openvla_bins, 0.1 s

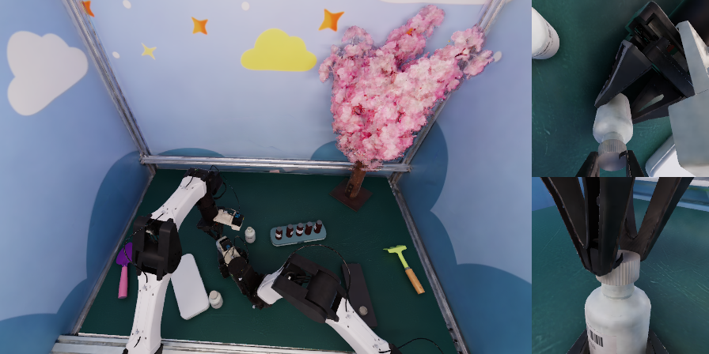R -153 268 898, -54 -39 75, 83 -42 38, 37. L -170 207 869, 18 85 50, -23 53 -81, 22. Camera 860, 0 -68 -73

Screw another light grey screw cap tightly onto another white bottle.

128 128 128 128 127 128 0 128 128 128 128 128 128 0
